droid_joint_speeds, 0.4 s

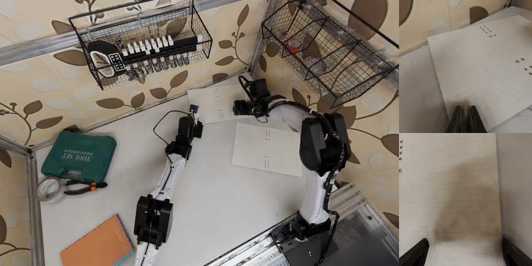R joints -10 127 90 -21 -1 11, 530 -391 20, 52 -6 -86, -32 -94 -13, 85. L joints -39 168 143 -5 2 0, 574 -159 15, 66 -58 -48, -66 -75 0, 12. Camera 170 16 766, 40 -19 -90, -43 -90 1

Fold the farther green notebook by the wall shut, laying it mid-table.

[-0.06, -0.09, 0.16, -0.26, -0.20, 0.08, 0.09, 0.00, 0.00, -0.01, 0.01, 0.00, 0.00, 0.88]
